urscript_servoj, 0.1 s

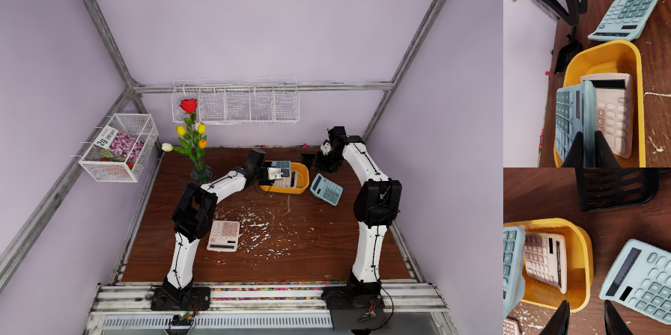R joints 1 125 116 -66 -15 17, 488 -241 135, 27 29 -92, -18 -92 -34, 34. L joints -33 122 92 -7 20 64, 467 -60 130, 44 -69 -57, -79 0 -61, 13. Camera -121 55 886, 64 0 -77, -1 -100 0
servoj([0.0238, 2.1753, 2.0333, -1.1451, -0.2629, 0.2882]) # right
rq_move(161) # right
servoj([-0.5740, 2.1257, 1.6133, -0.1257, 0.3438, 1.1090]) # left
rq_move(218) # left

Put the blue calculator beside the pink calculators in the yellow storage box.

rq_move(162) # right
servoj([-0.5739, 2.1894, 1.5813, -0.0771, 0.3395, 1.1144]) # left
rq_move(255) # left
